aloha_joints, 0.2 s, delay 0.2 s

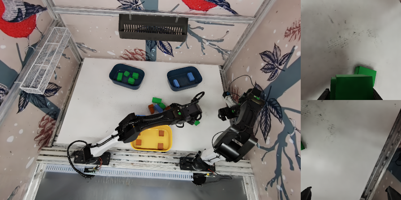R joints -35 89 76 -67 -9 -54, 269 -464 145, 21 2 -98, 33 -94 5, 90. L joints -67 145 131 -38 -11 -32, 275 -272 79, 40 -48 -78, -57 -80 20, 46. Camera -121 -16 978, 48 1 -88, 6 -100 2
[-1.176, 2.526, 2.289, -0.659, -0.183, -0.558, 0.51, -0.604, 1.559, 1.333, -1.173, -0.161, -0.951, 0.99]

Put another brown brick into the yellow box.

[-0.985, 2.239, 2.120, -0.838, -0.123, -0.457, 0.01, -0.530, 1.544, 1.352, -1.215, -0.147, -0.936, 0.60]
